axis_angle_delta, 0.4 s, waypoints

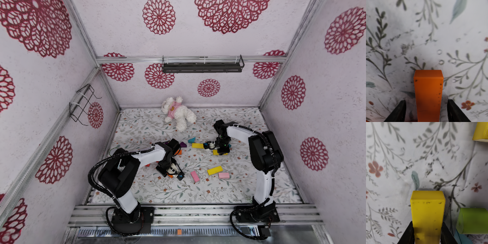R 344 -181 22, -1 0 -100, 100 0 -1, 29. L 224 148 23, 1 -1 -100, -77 64 -1, 53. Camera -128 52 887, 64 0 -77, -1 -100 -1

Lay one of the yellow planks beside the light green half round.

right position: 0.1 0.0 -0.3; rotation: 0.39 -0.57 -0.73 0.7; gripper: 1.9
left position: 0.0 0.1 -0.5; rotation: 0.65 0.54 0.54 1.0; gripper: 5.4
